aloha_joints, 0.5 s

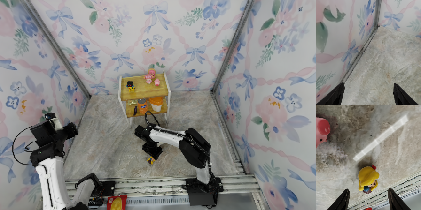R joints 55 109 79 -64 -10 96, 161 -17 59, -21 4 -98, -65 -76 11, 57. L joints 30 49 58 -43 4 2, 252 433 280, 75 34 -57, 42 -91 0, 77. Camera -100 -71 892, 62 1 -78, -3 -100 -3
[0.517, 0.851, 1.017, -0.755, 0.070, 0.030, 0.84, 0.964, 1.900, 1.383, -1.125, -0.183, 1.678, 0.62]

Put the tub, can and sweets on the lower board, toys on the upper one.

[0.517, 0.851, 1.017, -0.755, 0.070, 0.030, 0.84, 0.985, 1.920, 1.293, -1.002, -0.163, 1.705, 0.62]
